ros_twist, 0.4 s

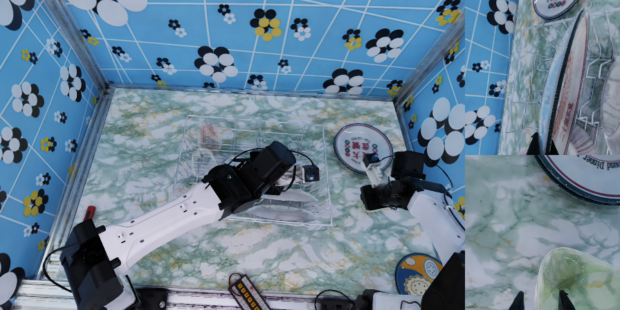R 312 -357 78, 31 0 -95, 23 -97 8, 27. L 329 -62 236, 65 -40 -65, -74 -15 -65, 5. Camera 10 39 865, 47 1 -88, 5 -100 1

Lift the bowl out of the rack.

right_twist: {linear: {x: 0.001, y: -0.002, z: 0.001}, angular: {x: 0.00, y: 0.00, z: -0.01}}
right_gripper: {position: 0.028}
left_twist: {linear: {x: 0.038, y: 0.049, z: 0.053}, angular: {x: -0.22, y: 0.15, z: 0.22}}
left_gripper: {position: 0.000}
